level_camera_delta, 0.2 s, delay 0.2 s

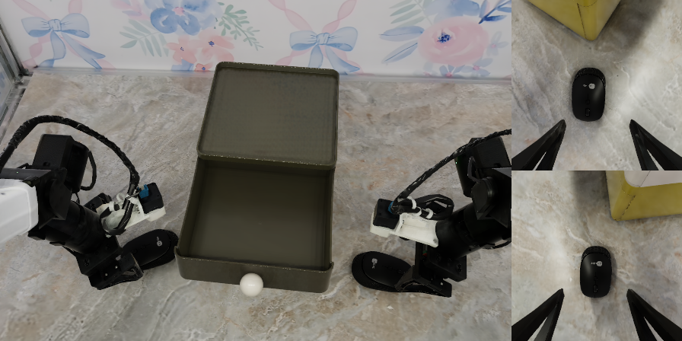R 227 713 378, -45 89 11, 22 -1 97, 86. L -207 717 396, 37 91 18, 45 -1 -89, 85. Camera 778, -1 79 61, 100 1 0

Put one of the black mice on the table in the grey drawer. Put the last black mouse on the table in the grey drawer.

R500505498497500500501 L506502516502507494501
